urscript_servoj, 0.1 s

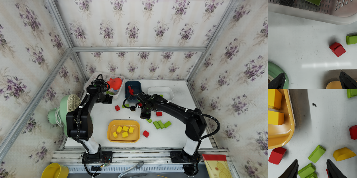R joints 44 107 87 -60 -3 -35, 264 -20 114, 10 18 -98, 98 -17 7, 47. L joints -3 99 83 -60 1 1, 369 287 141, 26 -1 -97, -5 -100 0, 89. Camera -123 64 889, 64 -1 -77, -1 -100 1
servoj([0.7642, 1.8632, 1.5177, -1.0498, -0.0474, -0.6121]) # right
rq_move(121) # right
servoj([-0.0574, 1.7225, 1.4476, -1.0438, 0.0139, 0.0137]) # left
rq_move(0) # left

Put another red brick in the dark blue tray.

servoj([0.6764, 1.8323, 1.5129, -1.1367, -0.0635, -0.7929]) # right
rq_move(119) # right
